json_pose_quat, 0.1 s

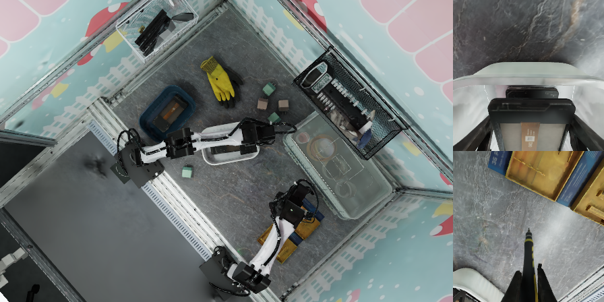R 323 -196 153, -1 0 -100, -84 -55 1, 15. L 387 90 64, 0 0 -100, -48 -88 0, 73. Camera 247 42 1517, 3 4 -100, 78 -62 0
{"right": {"position": [0.323, -0.196, 0.153], "rotation": [0.005, 0.879, -0.476, -0.005], "gripper": 0.015}, "left": {"position": [0.387, 0.090, 0.064], "rotation": [0.001, 0.970, -0.245, 0.000], "gripper": 0.073}}

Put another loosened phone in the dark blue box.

{"right": {"rotation": [0.004, 0.879, -0.476, -0.004], "gripper": 0.000}, "left": {"position": [0.381, 0.093, 0.108], "rotation": [0.000, 0.970, -0.244, -0.003], "gripper": 0.032}}
